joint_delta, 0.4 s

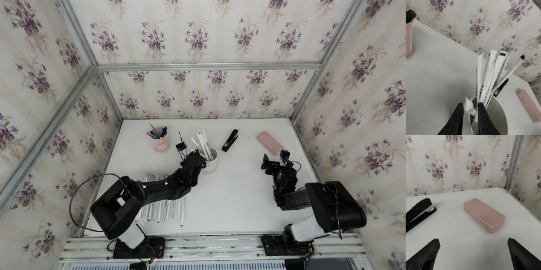R joints 3 89 12 66 11 4, 364 -314 118, 98 -13 -17, -14 -99 -4, 84. L joints -44 92 42 28 -36 -47, 373 79 157, 95 -10 -30, 8 -85 52, 17. Camera -126 51 877, 65 -1 -76, -2 -100 0

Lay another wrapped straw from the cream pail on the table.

L506514498531517516490
